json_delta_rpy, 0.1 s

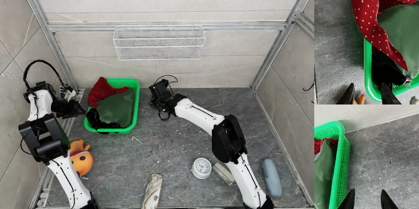R 509 67 142, 68 24 -69, -2 -94 -34, 40. L 442 447 141, 34 -39 -85, -1 -91 41, 38. Camera -118 61 860, 65 0 -76, -1 -100 -1

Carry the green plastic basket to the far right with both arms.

{"right": {"grip": 0.42}, "left": {"position": {"x": 3.3, "y": -3.5, "z": -7.1}, "rotation": {"roll": 0.1, "pitch": 0.2, "yaw": 0.0}, "grip": 0.41}}
